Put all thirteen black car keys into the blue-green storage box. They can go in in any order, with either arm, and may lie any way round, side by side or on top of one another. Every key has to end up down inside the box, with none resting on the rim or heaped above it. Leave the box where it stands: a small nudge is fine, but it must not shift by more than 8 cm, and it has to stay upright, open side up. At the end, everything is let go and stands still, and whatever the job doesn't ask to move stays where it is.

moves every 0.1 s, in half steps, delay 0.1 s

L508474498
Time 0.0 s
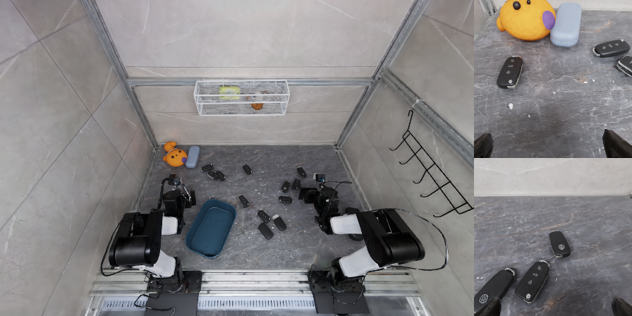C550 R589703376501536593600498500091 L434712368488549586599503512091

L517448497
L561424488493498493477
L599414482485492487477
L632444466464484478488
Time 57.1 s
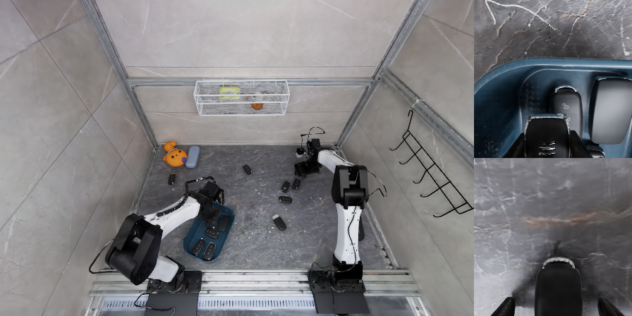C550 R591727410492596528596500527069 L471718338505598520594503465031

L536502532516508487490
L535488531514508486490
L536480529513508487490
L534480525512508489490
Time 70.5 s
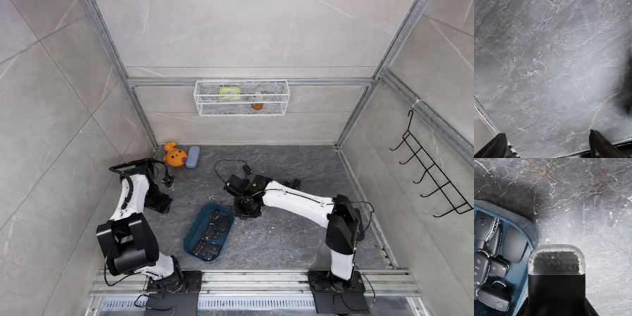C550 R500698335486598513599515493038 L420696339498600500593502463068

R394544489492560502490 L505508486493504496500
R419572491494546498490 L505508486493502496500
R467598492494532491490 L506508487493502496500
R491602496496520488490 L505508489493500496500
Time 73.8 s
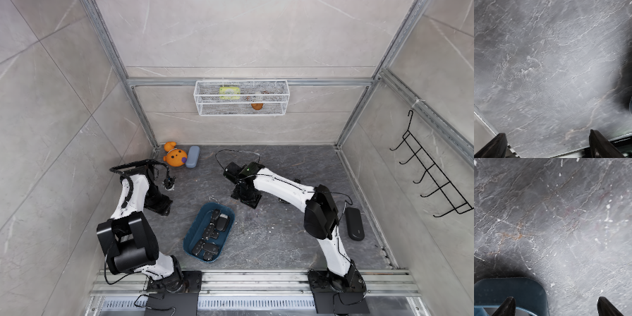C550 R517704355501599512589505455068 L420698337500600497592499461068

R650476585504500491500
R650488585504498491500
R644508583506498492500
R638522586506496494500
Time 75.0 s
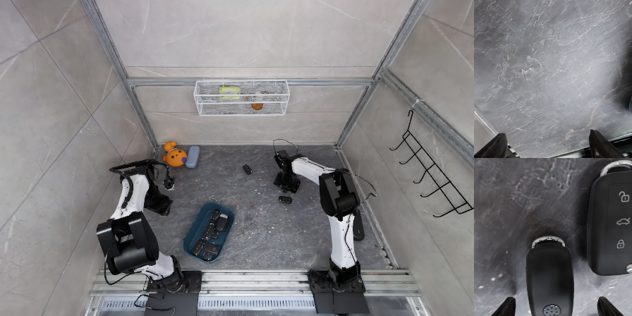C550 R564726382511599512588496452068 L420698337500600497592499461068

R501502513
R503500507
R503502502
R504502501
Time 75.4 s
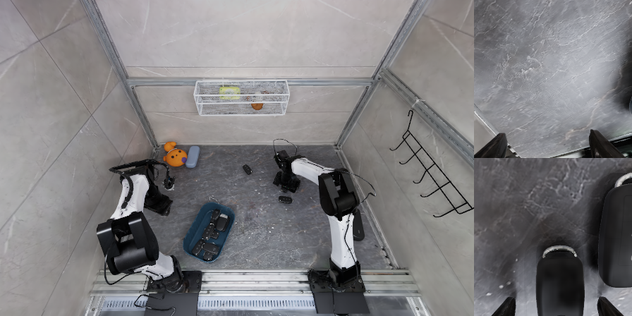C550 R564726383510599514588498453068 L420698337500600497592499461068

R504502501
R503502499
R501500498
hold
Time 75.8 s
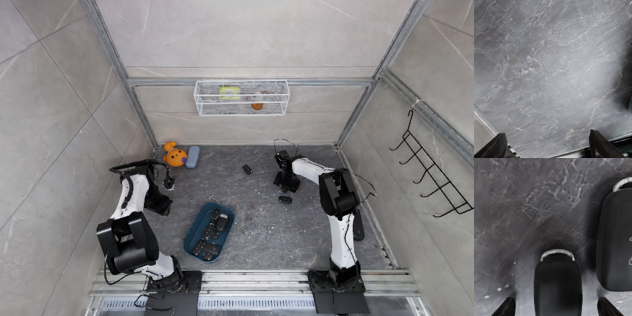C550 R565727383510599514588498453068 L420698337500600497592499461068

hold
hold
hold
hold
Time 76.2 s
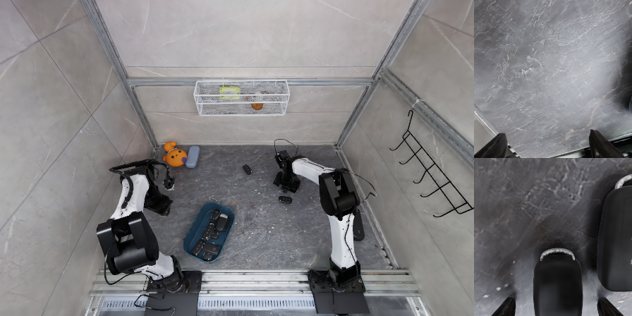C550 R564727383509599513588498453068 L420698337500600497592499461068

R502498501500500500460
R502498501500500500460
R500498500500500500464
R500498500500500500479
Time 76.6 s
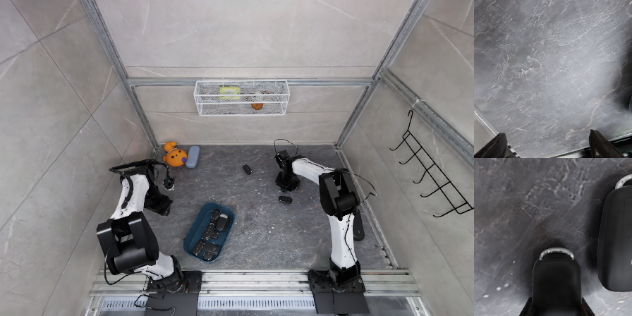C550 R564727383509599513588498453033 L420698337500600497592499461068

R500498500500500500480
R500498500500500500480
R498466499
R497436498
R466394479501494503490
R435360461502488504490
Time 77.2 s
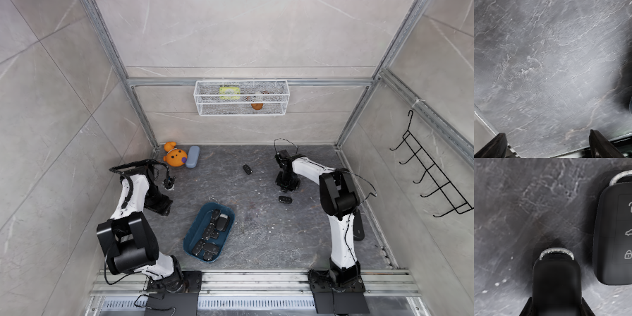C550 R565724383509599511588497453033 L420698337500600497592499461068

R397354431502476508490
R367366408499464512490
R357402389496458517490
R360430386493454517490
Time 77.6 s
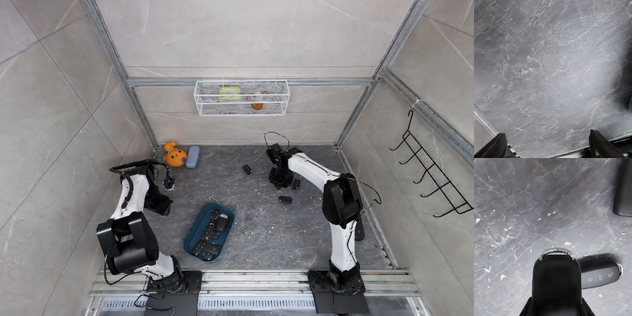C550 R546706372503599513595502470033 L420698337500600497592499461068

R361450387495452518490
R359460388497448519490
R353466389500444524490
R350468389504442527490
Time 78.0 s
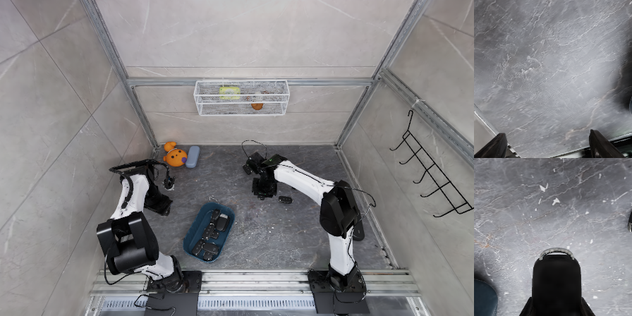C550 R523703354493599508600507496033 L420698337500600497592499461068

R349472391507442529490
R346476396509444530490
R344484399510448531490
R340492402511450529490
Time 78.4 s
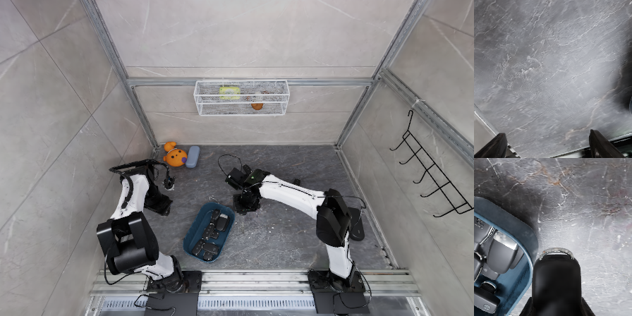C550 R501702336481598505595517526033 L420698337500600497592499461068

R335506405511458527490
R334520407510462524490
R348532414507476519490
R362534422506488516490
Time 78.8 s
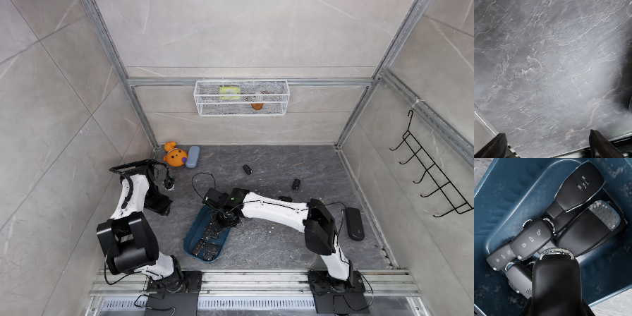C550 R477707320472596503585523547033 L420698337500600497592499461068

R388536441504498512490
R409538453502504511490
R436538474503506509490
R453536488504506508490
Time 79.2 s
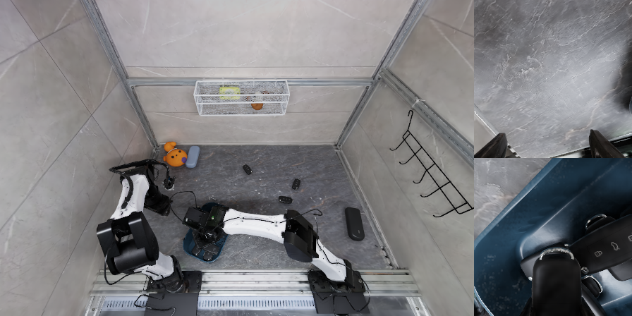C550 R464715311470595501583525550033 L420698337500600497592499461068

R465518495504506508490
R469502499505504511490
R475494498504502508490
R479494495504502508490
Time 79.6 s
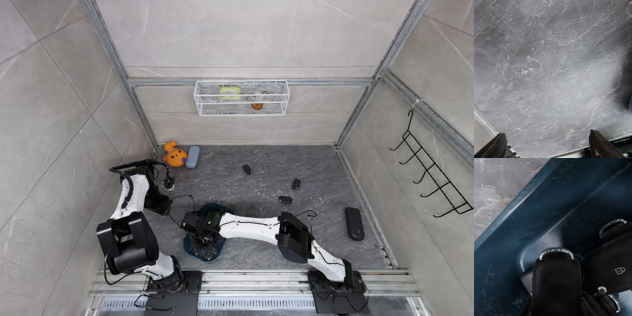C550 R463718311469595502583526549033 L420698337500600497592499461068

R482496495503502507490
R482496495504502505490
R484496494
R488496497
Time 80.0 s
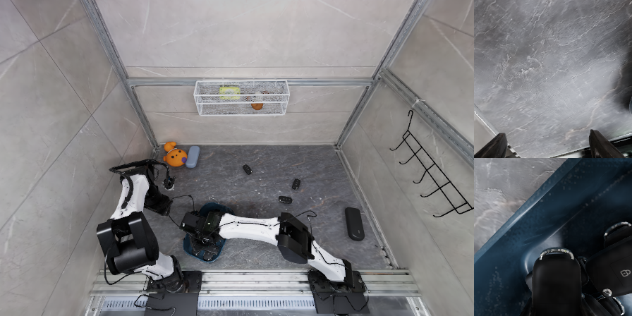C550 R461718310468595504583526549033 L420698337500600497592499461068

R491498499
R495498504
R498498503
hold
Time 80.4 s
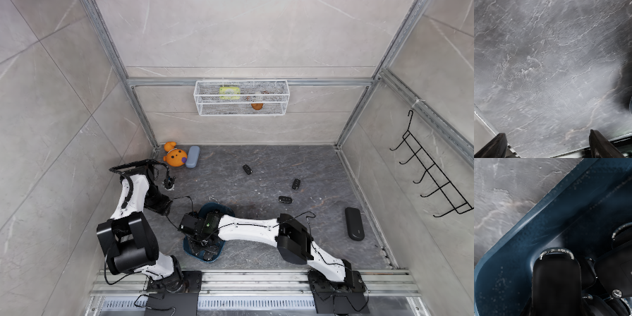C550 R460718310467594504583527549033 L420698337500600497592499461068

hold
hold
hold
R502500501500500500514
R502498501500500500510
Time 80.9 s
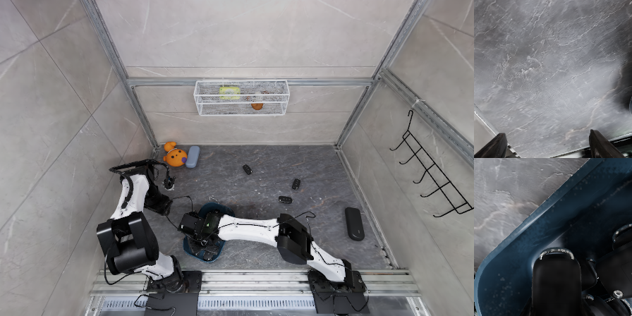C550 R460718310467594505583527549034 L420698337500600497592499461068

R508470506500500500508
R514442507
R556418531501492498500
R599402550503486495500
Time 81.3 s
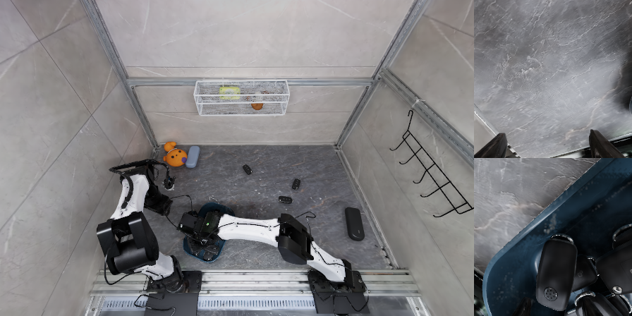C550 R460714311466594505583527549043 L420698337500600497592499461068

R644404573507474493525
R660410584510464492525
R665436580513450492513
R667462571513440487500
